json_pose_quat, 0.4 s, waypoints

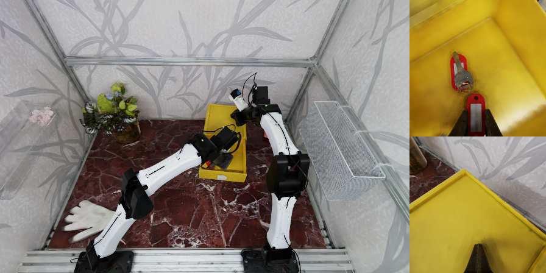R 555 -194 233, 56 50 -65, 65 -76 -3, 0. L 353 -137 178, 41 -29 -86, -59 -80 -1, 20. Camera -108 -49 898, 63 -1 -78, 0 -100 1
{"right": {"position": [0.555, -0.194, 0.233], "rotation": [0.155, -0.855, -0.309, -0.386], "gripper": 0.000}, "left": {"position": [0.353, -0.137, 0.178], "rotation": [0.078, 0.916, -0.302, 0.250], "gripper": 0.020}}

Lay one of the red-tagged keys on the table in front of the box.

{"right": {"position": [0.559, -0.196, 0.219], "rotation": [0.150, -0.866, -0.303, -0.369]}, "left": {"position": [0.343, -0.127, 0.248], "rotation": [0.088, 0.910, -0.304, 0.268], "gripper": 0.015}}
